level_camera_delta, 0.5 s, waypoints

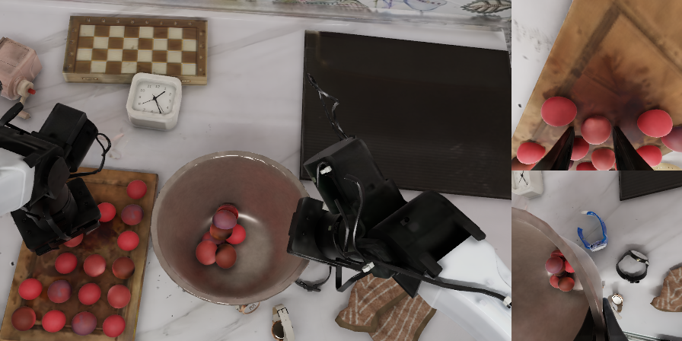R 122 704 241, -27 92 30, 94 32 -15, 8. L -206 827 274, 0 100 -2, 85 1 53, 44. Camera 863, 8 90 42, 100 -8 0

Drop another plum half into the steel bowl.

R500500500500500500492 L499492498499500501484
